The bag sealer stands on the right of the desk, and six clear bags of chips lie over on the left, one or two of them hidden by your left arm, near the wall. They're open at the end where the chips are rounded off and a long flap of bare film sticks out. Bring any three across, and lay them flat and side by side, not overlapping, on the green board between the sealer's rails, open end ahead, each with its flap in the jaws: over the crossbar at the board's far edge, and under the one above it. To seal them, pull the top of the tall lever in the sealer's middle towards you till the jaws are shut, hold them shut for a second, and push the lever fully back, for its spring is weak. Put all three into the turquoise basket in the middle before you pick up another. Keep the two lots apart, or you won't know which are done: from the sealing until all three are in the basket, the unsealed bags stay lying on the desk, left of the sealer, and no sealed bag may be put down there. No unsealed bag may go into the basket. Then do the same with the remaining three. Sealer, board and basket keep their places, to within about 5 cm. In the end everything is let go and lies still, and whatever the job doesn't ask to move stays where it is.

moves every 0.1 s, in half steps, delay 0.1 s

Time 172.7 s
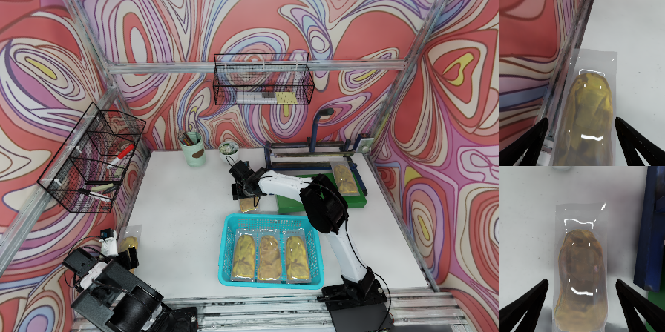C549 R494713396490587548598500519092 L381714329483576563597500525092

R505552497499502494500 L509532502
R509560492496502493500 L510530500
R510564492496502493500 L510532498
R512562489494502491500 L511532496495496497500
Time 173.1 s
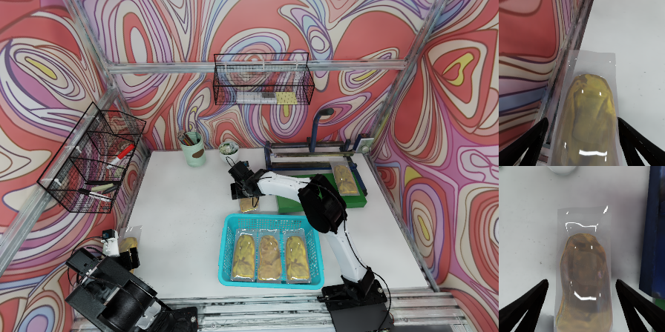C549 R493714397489586549598502519092 L381717330483575564597501525092

R512554489494502491500 L511528496495496497500
R510546488496502493500 L513522495495496497500
R510540488496502493500 L511518494495496497500
R510540488496502493500 L513518493495496495500
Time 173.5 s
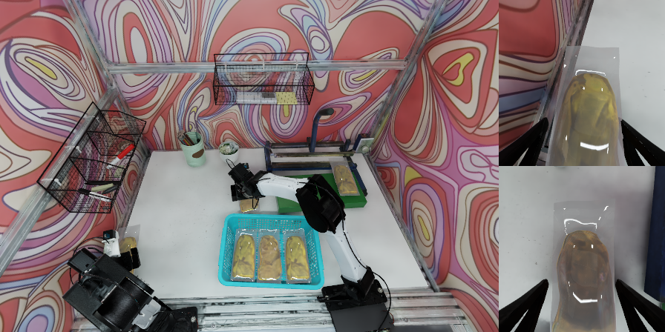C549 R493717397489587549598501519092 L380718331482575564597501525092

R512540489496502493500 L515520493495496495500
R512538489496502493500 L515520493495496495500
R509526492497500495500 L512518491495498495500
R503510497 L507510494
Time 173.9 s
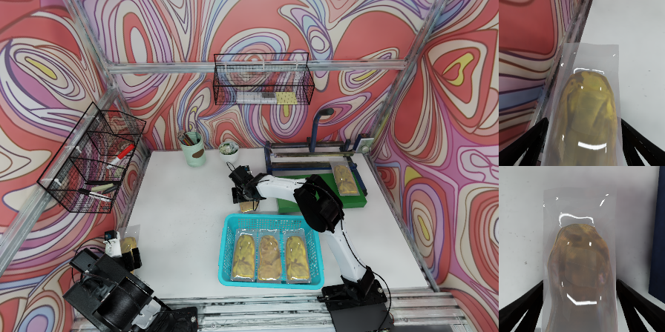C549 R494721396492587548598499518092 L381720330482576563596501526092

L502504498
hold
hold
hold
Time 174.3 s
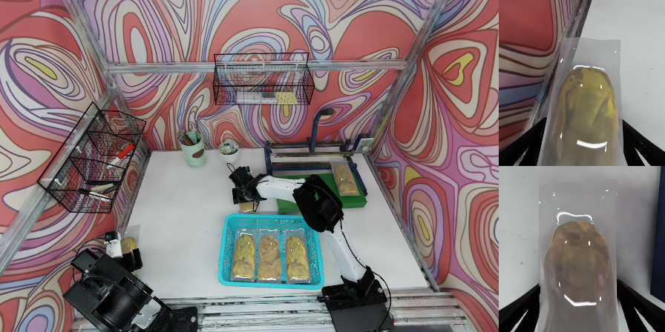C549 R494721396492587548598499517092 L382720330482576562596500527092

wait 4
R500500498500500500460 L502500500500500500460
R500500498500500500460 L502500500500500500460
R502500498498500500460 L502500500500500500460
R502500498498500500460 L502500500500500500460
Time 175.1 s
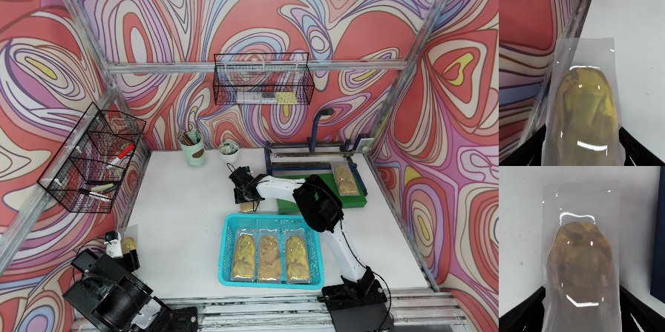C549 R494721396492587548598499517077 L382720330482577562596500527073

R502500498498500500460 L502500500500500500460
R500500498498500498460 L502500500500500500460
hold
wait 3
R503476497 L502478500
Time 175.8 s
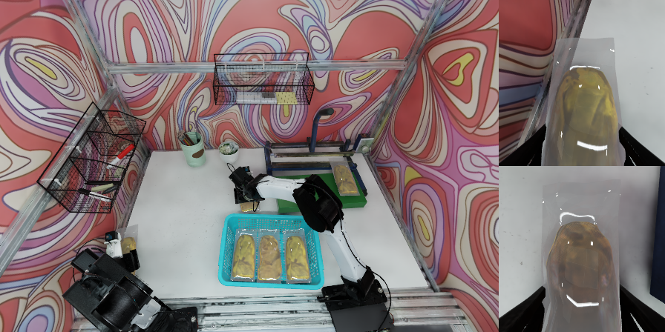C549 R495721396493587548598499517077 L382720330482577562596500527073

R503452495 L504456499
R520428496 L511444504
R533406501503502503490 L509438512
R529400504506502507490 L505450515
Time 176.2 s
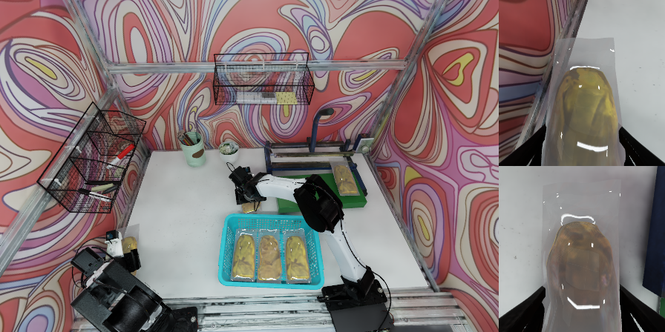C549 R497721394497590544598495518077 L385716329483577562597500526073

R545396511508504510490 L509468514502498502490
R560408512508506510490 L511478514
R573422509506506507490 L514480517505496503490
R578428510508504507490 L516484517505496503490
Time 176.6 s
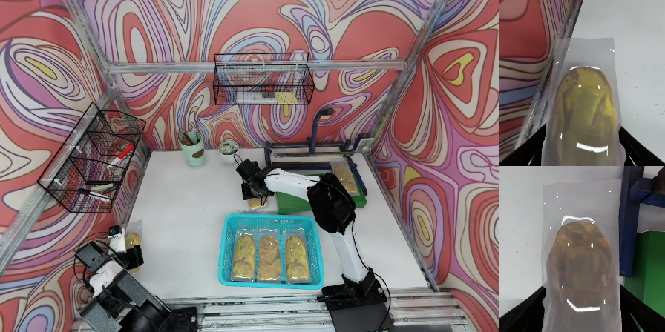C549 R505711393498590543599496514077 L388713331484577562597500525073

R576428512510502508490 L518490517504494501490
R570432510510500510490 L514490517505494503490
R568436512512500510490 L512488520505494505490
R570444513512498510490 L509484523508494507490
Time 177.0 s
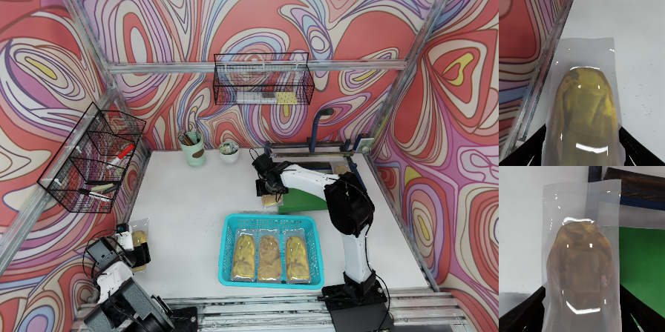C549 R520707393500591542599495510077 L394713333486578561597498524073

R556452514514498509490 L501482522508494507490
R557456518517498511490 L501480524510492506490
R560458520519498512490 L504480528510492508490
R543458521519496512490 L502480526510494508490
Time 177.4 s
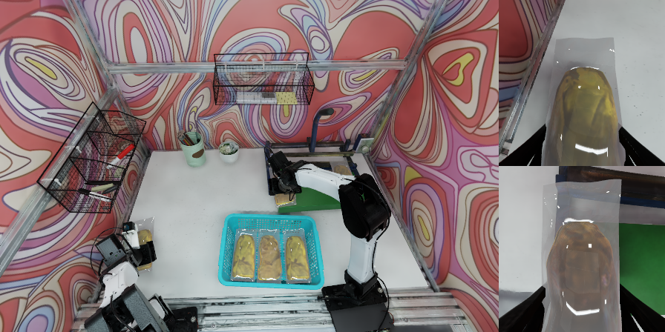C549 R532706392502592540599494508077 L399714335486578561597498524073

R550454524519498512490 L500478529510494508490
R551452528521496512490 L499478533508492509490
R535456521521496510490 L497478531510494508490
R548454522521498510490 L499478533510494506490
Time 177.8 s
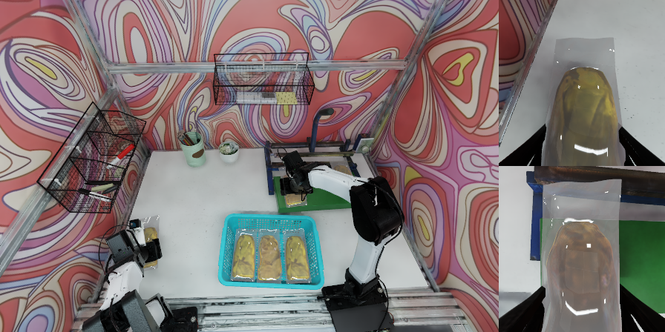C549 R544705392502592540600495507077 L403714337487578561597498523073

R550452524523496509490 L499478535510492506490
R562454521524496509490 L507480541508494507490
R573454523526498507490 L510480547508494507490
R568456522528498506490 L505476552508492507490
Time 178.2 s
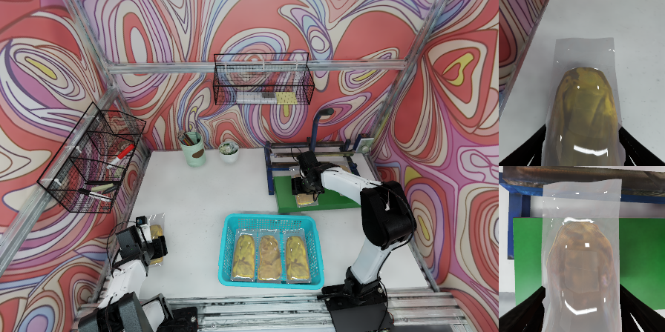C549 R555705392502591542600496504077 L407715340487579560597499522073

R562458523528498506490 L503470561510492506490
R554466531528496506490 L503462569511490506490
R548470543528496506490 L504458577514490507490
R528478564526494507490 L509460580513490505490
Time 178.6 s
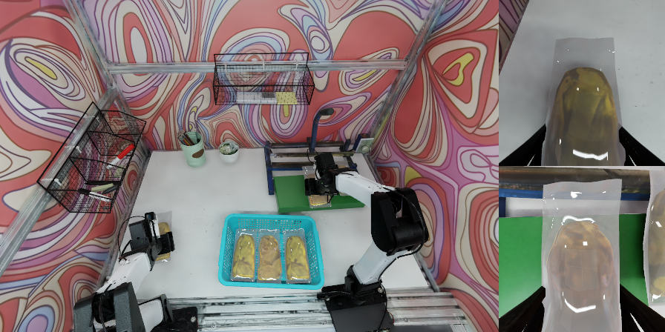C549 R567705392503590544600496501077 L412716344488581557598499521073

R513484579522494506490 L511462581511490506490
R496492595517494504490 L514464585511490504490
R490492606513494505490 L519464588511490504490
R491486580513494505490 L524464591511490504490
